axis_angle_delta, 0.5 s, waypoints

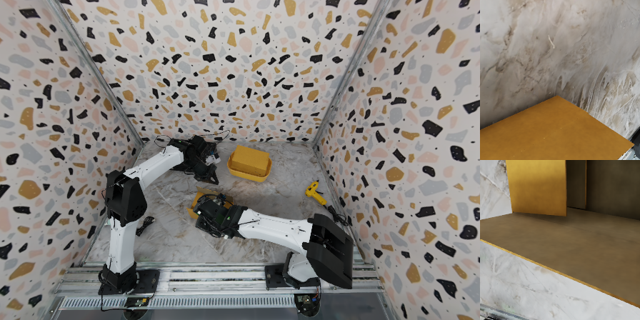R 172 36 119, 25 52 -81, -24 -78 -58, 0. L 357 -7 132, -18 -60 -78, -31 -72 62, 0. Camera -62 -91 791, 64 -3 -77, -3 -100 2

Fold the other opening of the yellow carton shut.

right position: 0.1 0.5 0.5; rotation: 0.59 -0.72 -0.35 1.6
left position: 0.5 -0.3 -0.7; rotation: 0.33 -0.81 0.49 1.4
